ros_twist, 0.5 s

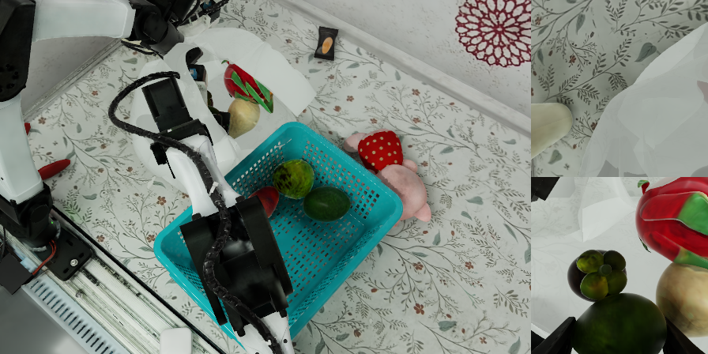R 351 222 45, 61 37 -70, 51 -86 0, 76. L 446 352 66, 46 19 -87, -12 -95 -28, 3. Camera 7 -204 795, 38 30 -88, 62 -79 0

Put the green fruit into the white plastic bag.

right_twist: {linear: {x: 0.000, y: 0.000, z: 0.001}, angular: {x: 0.00, y: 0.00, z: 0.00}}
right_gripper: {position: 0.038}
left_twist: {linear: {x: 0.000, y: 0.000, z: 0.000}, angular: {x: 0.00, y: 0.00, z: 0.00}}
left_gripper: {position: 0.000}
